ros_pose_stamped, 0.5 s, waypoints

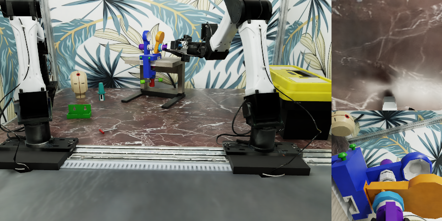R 469 -39 242, 39 92 0, 20 -9 97, 24. L 317 436 35, 13 4 -99, 20 -98 -1, 38. Camera -658 -73 354, 95 4 -32, 4 -100 0
right_pose: {position: {x: 0.4692, y: -0.0385, z: 0.2415}, orientation: {x: 0.218, y: 0.671, z: 0.706, w: 0.064}}
right_gripper: {position: 0.0235}
left_pose: {position: {x: 0.3167, y: 0.4364, z: 0.0351}, orientation: {x: -0.993, y: -0.100, z: -0.065, w: 0.014}}
left_gripper: {position: 0.0384}

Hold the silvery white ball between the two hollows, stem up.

right_pose: {position: {x: 0.4692, y: -0.0388, z: 0.2414}, orientation: {x: 0.218, y: 0.671, z: 0.706, w: 0.064}}
right_gripper: {position: 0.0000}
left_pose: {position: {x: 0.3091, y: 0.4311, z: 0.0155}, orientation: {x: -0.994, y: -0.096, z: -0.051, w: 0.008}}
left_gripper: {position: 0.0392}
